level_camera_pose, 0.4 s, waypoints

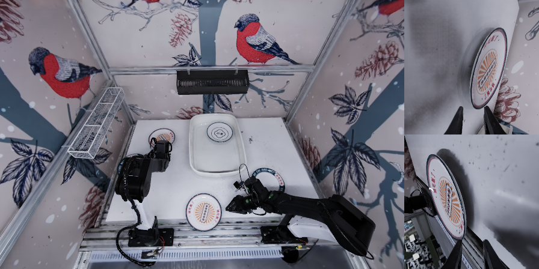R 128 854 237, -78 62 -9, 62 78 3, 26. L -246 842 582, -23 60 77, -16 -80 57, 25. Camera 889, 0 77 64, 100 1 0
R532713309422562491562578503026 L438711396477560577484420557025

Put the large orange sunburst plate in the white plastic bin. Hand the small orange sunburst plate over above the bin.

R531711310420560491560580505026 L438711396477560577484420557026
